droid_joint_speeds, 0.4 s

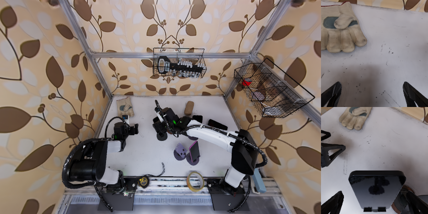R joints 51 106 82 -22 9 8, 335 74 162, 55 45 -71, 63 -78 -1, 92. L joints 1 88 22 32 6 -3, 368 291 61, 84 -10 -54, -5 -99 12, 93. Camera -61 63 802, 64 1 -77, 1 -100 0

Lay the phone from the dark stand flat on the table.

[0.00, 0.01, 0.00, 0.00, 0.00, 0.00, 0.00, 0.00, 0.00, 0.00, 0.00, 0.00, 0.00, 0.00]
